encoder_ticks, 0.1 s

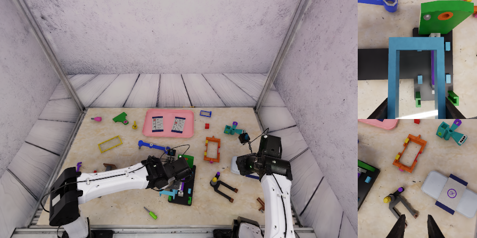R joints -15 57 55 -59 -18 -27, 246 -326 195, 55 14 -82, 25 -97 0, 26. L joints -67 101 81 -55 -20 -54, 204 -30 128, 41 -10 -91, -19 -98 2, 60. Camera -133 -67 892, 66 0 -75, 0 -100 0
1873,2694,2672,1380,1848,1746,26,1291,3200,2970,1426,1821,1433,60

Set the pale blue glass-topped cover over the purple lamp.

1873,2694,2672,1380,1848,1746,26,1272,3283,3045,1443,1773,1412,18
